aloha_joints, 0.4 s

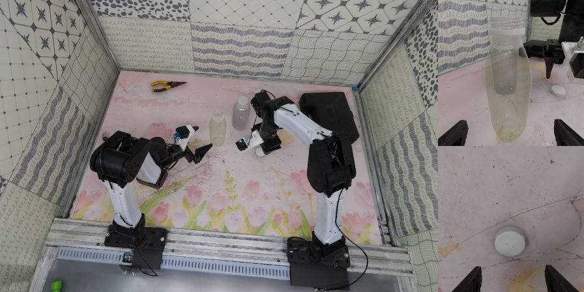R joints 27 122 98 -65 1 -90, 365 -116 58, 0 0 -100, 89 46 0, 60. L joints -15 111 22 84 36 4, 352 116 107, 64 -76 -8, -77 -64 0, 84. Camera -98 26 920, 46 3 -89, 8 -100 1
[-0.254, 1.929, 0.377, 1.470, 0.627, 0.074, 0.98, 0.465, 2.127, 1.702, -1.137, 0.015, -1.573, 0.70]

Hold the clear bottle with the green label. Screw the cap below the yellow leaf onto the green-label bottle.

[-0.345, 2.063, 0.555, 1.468, 0.533, 0.037, 1.00, 0.471, 2.165, 1.615, -1.023, 0.014, -1.566, 0.70]
